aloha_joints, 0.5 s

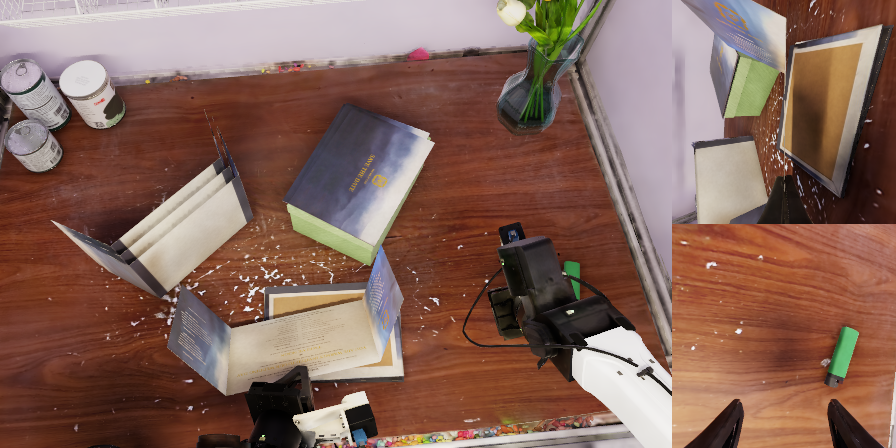R joints 18 71 39 -34 19 0, 271 -274 76, 46 -20 -86, 17 -94 30, 63. L joints -86 73 39 -31 -53 13, 147 57 125, 80 -21 -57, -60 -16 -79, 1. Camera 9 -6 874, 43 2 -90, 1 -100 -2
[-1.499, 1.282, 0.681, -0.541, -0.917, 0.220, 0.02, 0.319, 1.243, 0.677, -0.592, 0.339, -0.001, 0.67]

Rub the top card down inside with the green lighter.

[-1.529, 1.498, 0.486, 0.233, -1.133, 0.711, 0.00, -0.081, 1.520, 0.949, -0.758, 0.060, -0.031, 0.68]
